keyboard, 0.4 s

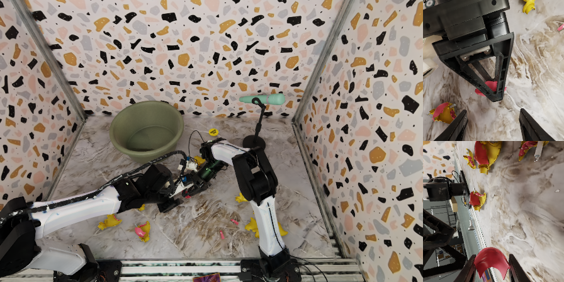R -69 798 411, -67 50 -54, 34 86 38, 36. L -103 763 387, 46 79 40, 44 19 -88, 58. Camera 876, 2 76 65, 100 -3 0

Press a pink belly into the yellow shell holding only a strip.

R> x36 L> d16 f6 w10 i1 q2 j3
